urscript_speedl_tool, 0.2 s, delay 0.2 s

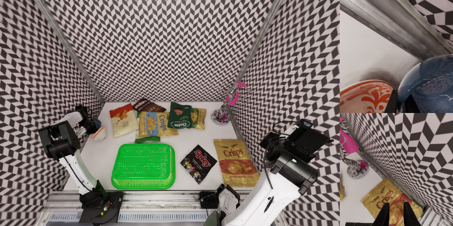R 428 447 216, 58 59 57, 70 0 -72, 18. L -561 761 458, -11 98 15, -58 -19 79, 10. Camera 793, -1 77 64, 100 1 0

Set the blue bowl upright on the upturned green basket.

speedl(in_tool([0.000, 0.000, 0.000, 0.00, 0.00, 0.00]), a=5) # right
rq_move(202) # right
speedl(in_tool([0.006, 0.012, -0.091, 0.02, 0.00, 0.00]), a=5) # left
rq_move(247) # left
